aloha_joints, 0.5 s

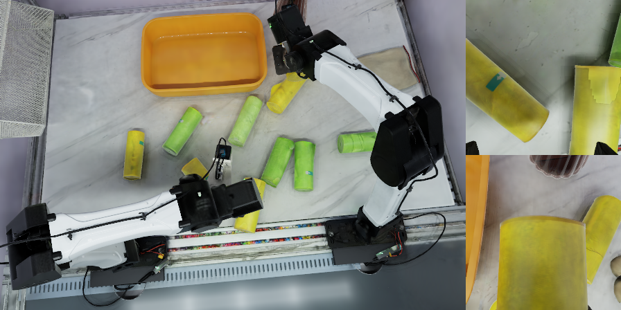R joints 25 108 88 -42 21 15, 444 -160 143, 55 -13 -82, 3 -98 18, 43. L joints -77 79 57 -56 -20 -62, 115 51 118, 37 -12 -92, -25 -97 3, 77. Camera -45 31 909, 30 -2 -95, -9 -100 -1
[-1.348, 1.385, 1.001, -0.971, -0.352, -1.073, 0.82, 0.436, 1.882, 1.544, -0.730, 0.369, 0.255, 0.45]

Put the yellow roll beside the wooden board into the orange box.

[-1.502, 1.528, 1.114, -0.991, -0.408, -1.193, 0.83, 0.543, 2.156, 1.948, -0.907, 0.491, 0.381, 0.00]
